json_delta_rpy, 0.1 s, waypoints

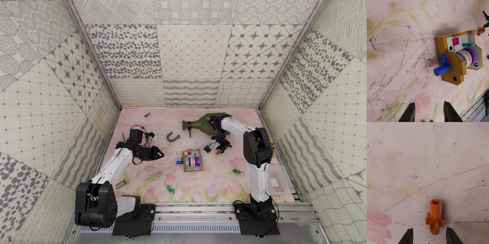R 332 -173 43, -19 -12 -97, 84 49 -23, 36. L 250 190 125, 24 -61 -76, -15 -79 59, 32. Camera -128 62 882, 63 0 -77, 0 -100 0

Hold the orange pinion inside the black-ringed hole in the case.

{"right": {"position": {"x": 3.3, "y": 1.4, "z": -11.0}, "rotation": {"roll": 0.2, "pitch": -1.4, "yaw": -0.2}, "grip": 0.38}, "left": {"rotation": {"roll": -0.1, "pitch": 0.1, "yaw": -0.8}, "grip": 0.36}}
